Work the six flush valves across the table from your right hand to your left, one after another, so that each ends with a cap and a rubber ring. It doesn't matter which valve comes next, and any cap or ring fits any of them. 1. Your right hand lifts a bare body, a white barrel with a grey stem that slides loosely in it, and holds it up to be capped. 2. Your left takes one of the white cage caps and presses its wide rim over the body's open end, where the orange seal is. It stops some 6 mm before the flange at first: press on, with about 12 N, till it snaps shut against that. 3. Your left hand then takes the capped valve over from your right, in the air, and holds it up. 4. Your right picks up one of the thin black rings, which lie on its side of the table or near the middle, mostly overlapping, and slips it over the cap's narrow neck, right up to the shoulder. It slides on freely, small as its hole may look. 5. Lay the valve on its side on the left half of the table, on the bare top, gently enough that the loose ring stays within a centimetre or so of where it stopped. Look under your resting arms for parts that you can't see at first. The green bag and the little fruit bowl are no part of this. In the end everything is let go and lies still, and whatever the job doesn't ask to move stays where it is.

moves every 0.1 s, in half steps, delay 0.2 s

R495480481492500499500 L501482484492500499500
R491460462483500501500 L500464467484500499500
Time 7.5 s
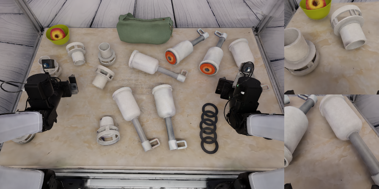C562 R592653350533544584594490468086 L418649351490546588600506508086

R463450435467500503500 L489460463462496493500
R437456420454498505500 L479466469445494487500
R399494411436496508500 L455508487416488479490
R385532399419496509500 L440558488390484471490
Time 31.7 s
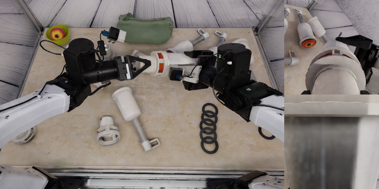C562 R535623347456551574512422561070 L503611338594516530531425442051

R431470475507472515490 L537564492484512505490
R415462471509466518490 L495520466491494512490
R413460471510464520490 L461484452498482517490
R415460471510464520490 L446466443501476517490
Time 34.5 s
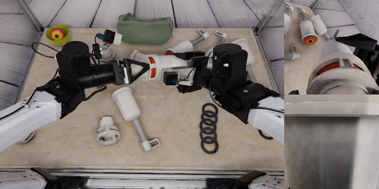C562 R525620343443547567508421561070 L499609333592520534537425444078

R521512511498512494490 L430476468
R517512509499510496490 L441482469
R512510506498506497490 L451494472498506501500
R487498490514486499490 L470508457472516506500
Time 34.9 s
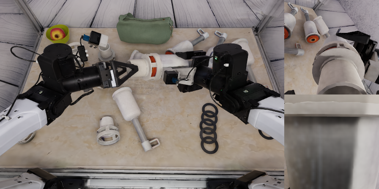C562 R526620344445547569509421561070 L489606329591520537538426445085

R462486476530464503490 L482518441448524512500
R438482452546440505490 L490508414427536516500
R419470436560422510490 L490490394414542515500
R413466425565416516490 L489494393411546515500
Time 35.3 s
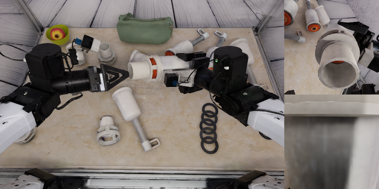C562 R526621343443544569505418557070 L484607323592527529538421453085

R414466420566414520490 L488510391409546516500
R418474419562414526490 L486530395411544515500
R423486415556412528490 L485534398417544513500
R438506429537430522490 L491530426438534507500
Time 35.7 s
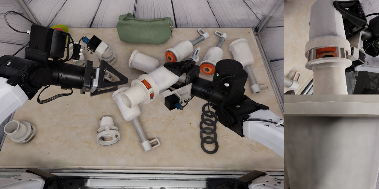C562 R515620334419525553494407535070 L484604313591541498539412475085

R454518442521446517490 L499522456460524503500
R471508459513466510490 L501502474478514497500
R485504471508478507490 L503486488488508494500
R491504474502486503490 L504480492491504492500
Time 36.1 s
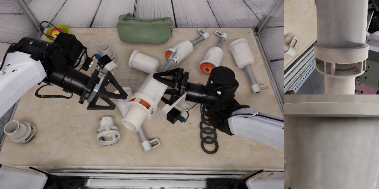C562 R506622327405510530496402520070 L482612305585545472545411493085

R493510480498488501490 L505482494491502492500
R494516482496490501490 L506484495490500493500
R495518484494492499490 L505484496490500493500
R495518486494494499490 L504486499491500494500
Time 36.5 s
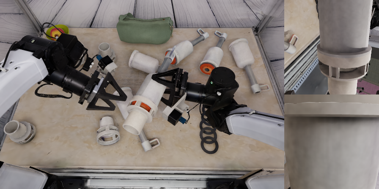C562 R505620325404506526497401515070 L482611304585544470544411492085

R496516491494496499490 L504490499494500495500
R496508495 L502496499
R500504500
hold
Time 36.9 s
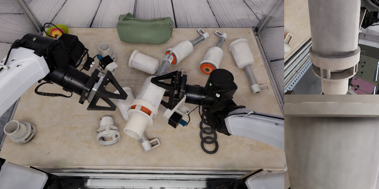C562 R504622323403507522497401516070 L483610304586541468541409495085

hold
hold
L515510519501498502500
L531518537501496502500
L550528555
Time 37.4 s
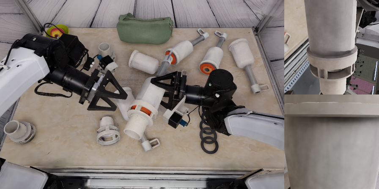C562 R504622323403507522497402517070 L483609303586540468541409496085

L562532568503494500500
L570528559506494498500
L575522549509492498500
L574516531510494497500
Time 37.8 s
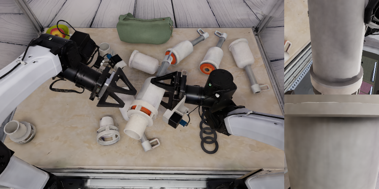C562 R504622323403507522497402517070 L490614309586540467542409499085

L570522519508494497500
L553530510503494500500
L540530502502494503500
L521522504504494505500
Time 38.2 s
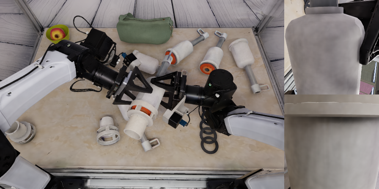C562 R504622323403507522497402517070 L500616311586539467540408497085

L508516504504496505500
L500510507504496505500
L499508508505496504500
L499508508505496504500
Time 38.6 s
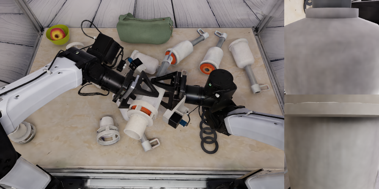C562 R504622323403507522497402517070 L504619309586538467540408499085

L499508508505496504500
L499508508505496504500
L499508508505496504500
L500506507505496504469
L499504506504498502469
L501500504504498502482
L501500504504498502482
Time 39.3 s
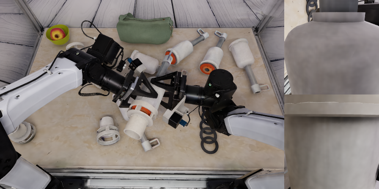C562 R504622323403507522497402517070 L504620310586540468541409499072

L500500503504498502482
hold
hold
hold
hold
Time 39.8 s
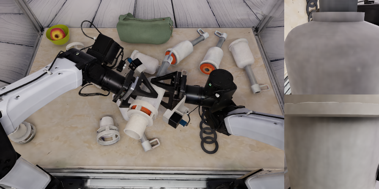C562 R504622323403507522497402517070 L504620310586540468542409499072

hold
hold
hold
R499502498499500498516
R499502498499500498516
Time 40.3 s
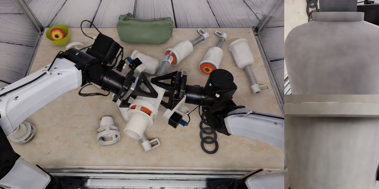C562 R504622323403507522497401517070 L504620310586540469542409498072

R499502498499500498514
L504488495497504492490
L504484495496504491490
L504484492496504491490
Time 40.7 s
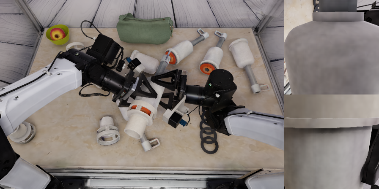C562 R504622324403507522497401517085 L503622311585545471546411497072

R524496489500496500500 L504486492496504491490
R549490478501494502500 L505486494497504492490
R570490469501492502500 L502490496498504494490
R581502464500492500500 L502494499
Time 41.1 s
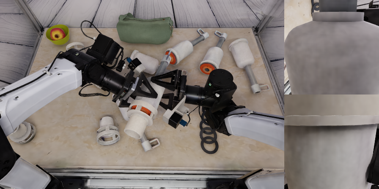C562 R505622323403507522497402518085 L503621310585543470544410497072

R570508467499492498500
R560516467496492498500
R563546477469506489493 L487498530497480510490
R576574487443522478493 L472494559496462518490
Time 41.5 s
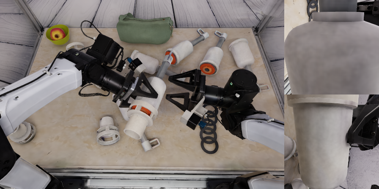C562 R518619321403506524498401515085 L504620310586540469542409498072

R602590485423538468495 L452492595492438529490
R621598483411548462500 L434488621491420534490
R633596479407556460500 L425486630488414537490
R638596470403558458500 L423486634486412538490
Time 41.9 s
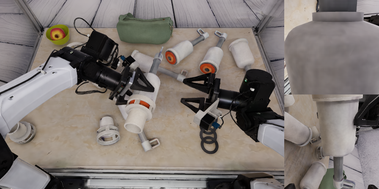C562 R531625322408520535493406534078 L500620316587546480548413510072

R639592462406558459500 L422488632481412537490
R637582456410558461500 L417494629475412537490
R637578449414558463500 L430494613478426527490
R640576443414558463500 L444500598485442519490
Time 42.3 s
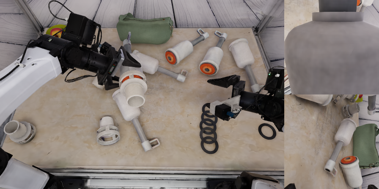C562 R555634323430552549494427569078 L490615333581558509552422536072

R643572436417560463500 L461512565489462516490
R645566432417562463500 L473514538494474512490
R646562421418564465500 L481516525496482511490
R647558416418564465500 L483514521497486510490
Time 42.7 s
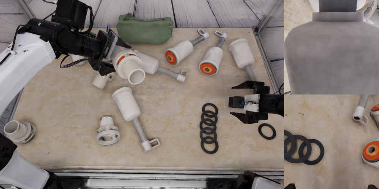C562 R579642318459580543509456589078 L484612345574564523546428553072

R647556406419566463500 L486514521499488508490
R644554398421564465500 L487512523502490509490
R617542413438554474500 L489510521503490508490
R590530434454542482500 L491506517504494505490
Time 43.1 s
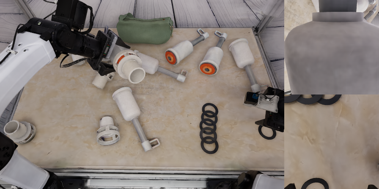C562 R604649309488597521534484593078 L484613345572566523546431556072

R549516455471526492500 L494502512
R520510470482514499500 L497498510
R501508479487508503500 L502496506
R495510481489504506500 L502496503
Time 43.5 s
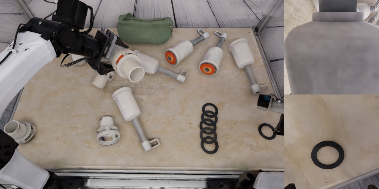C562 R618652301501600503551496586078 L482615347569568526546432557072

R494510482489504506500 L504496502
R492510483490502507500 L503496500
R493508488492502506500
R496504491494502505500
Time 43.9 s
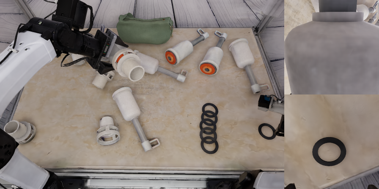C562 R619653300502600501552498585078 L482614348569568527546431557072

R496502495
hold
hold
hold
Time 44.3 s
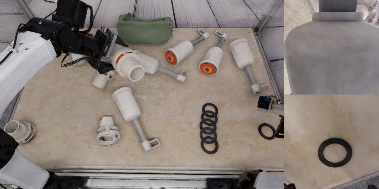C562 R618654298500600498553502585078 L482614348569567527545431556072

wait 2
R511526512505500496500
R521552521508498494500
R524582522511498494500
R523600520509498496500
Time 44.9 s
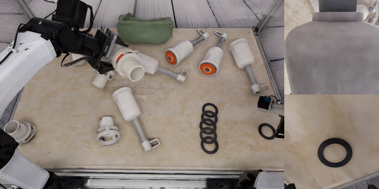C562 R619655299500600498554502584078 L482614348569567527546431556072

R514584512508496497500
R506564511506496498500
R500540507506494498500
R498530504504496499500
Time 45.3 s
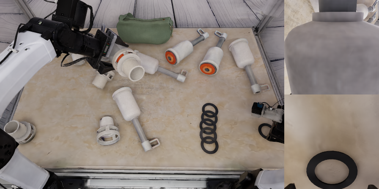C562 R620668299500600497555502584078 L482614348569567527546431556072

R492526496500496503500
R486524488496496505500
R486518488496496505500
R488512491
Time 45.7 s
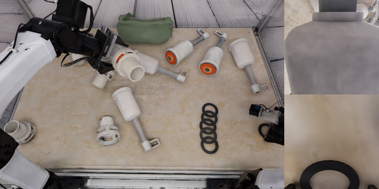C562 R620672299500600498555502584078 L482614348569567527546431556072

R490512493
R490512493
R490512493
R490512493
R490512493500496503469
R490512493500496503469
R487510490498496504483
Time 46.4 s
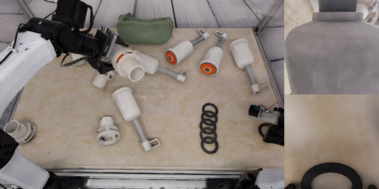C562 R620672299500600498555502584071 L482614348569567527546431556072

R487510490496496505484
R486510488496496505484
R487510490496496505484
R487510490496496505490
R487510490496498505490
R487510490496498505490
R487510490496498505490
R487510490496498505490
R487510490496498505490
R487510490496498505490
R487510490496498505490
R487510490496498505490
R487510490496498505490
R487510490496498505490
R487510490496498505490
R487510490496498505490
R481484482493498508490
R475458474490498510490
R457424477491502514490
R447390487495506516490
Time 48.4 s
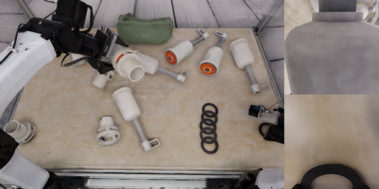C562 R620672298500600498554502584063 L482614348569567527546431556072

R423376514511518517490
R388382528519530521490
R355398525519536528490
R347406524519540531490
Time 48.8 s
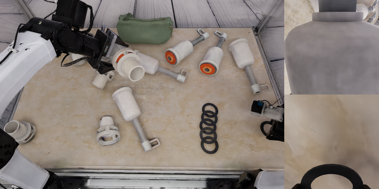C562 R613660297494600496556507583063 L482614348569567527546431556072

R349410522519542531490
R351410523520542533490
R354410526520544533490
R356408529520544533490
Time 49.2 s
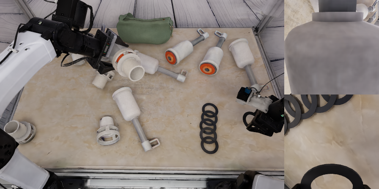C562 R590647301483598507564506576063 L482614348569567527546431556072

R357404536521546534490
R359400542524548535490
R360398544527548535490
R360394551529548535490
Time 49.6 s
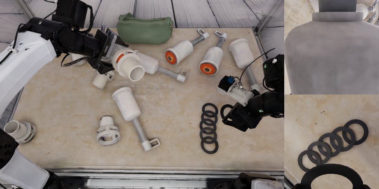C562 R566637304473595516572509568063 L482614348569567527546431556072

R360390557532548536490
R362386560534548535490
R363386561535548536490
R363386564533548537490
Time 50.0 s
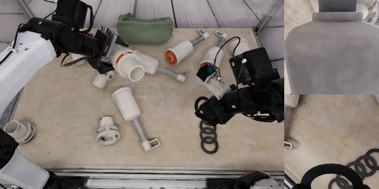C562 R542627306464589527579514560063 L482614348569567527546431556072

R362388563533548537490
R359384562535546539490
R365386560535540539490
R375390560532536539490
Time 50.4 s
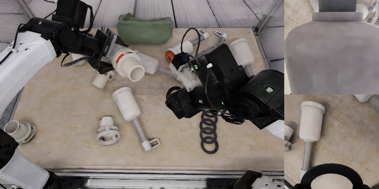C562 R519617310460583539585517551063 L482614348569567527546431556072

R408408555527524532490
R437422546522514526490
R467434535519510521490
R478436527517506519490
